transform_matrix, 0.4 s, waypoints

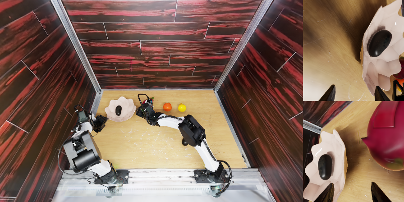R 439 153 80, 66 50 -56, 2 -75 -66, 53. L 340 400 90, 61 -26 -75, 56 -53 64, 53. Camera -112 64 897, 63 0 -78, -1 -100 0
right matrix: 0.753 0.018 0.658 0.439 -0.423 -0.753 0.504 0.153 0.504 -0.658 -0.560 0.080; gripper: 0.053
left matrix: 0.560 0.564 0.607 0.340 0.810 -0.527 -0.258 0.400 0.174 0.636 -0.752 0.090; gripper: 0.053

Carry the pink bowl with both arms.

right matrix: 0.743 0.030 0.669 0.436 -0.449 -0.718 0.531 0.165 0.497 -0.695 -0.520 0.080; gripper: 0.052
left matrix: 0.513 0.539 0.668 0.348 0.841 -0.471 -0.266 0.400 0.171 0.698 -0.695 0.099; gripper: 0.052
